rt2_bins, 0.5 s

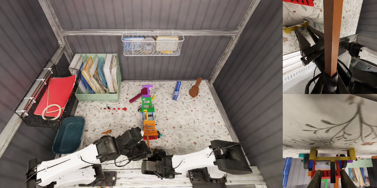R 129 -7 49, 69 18 -70, -25 97 0, 30. L 77 26 197, 3 -70 -71, 3 -71 71, 16. Camera -107 67 894, 63 -1 -78, -2 -100 0

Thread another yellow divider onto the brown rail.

0 128 128 128 128 128 128 169 128 128 128 128 128 128 255
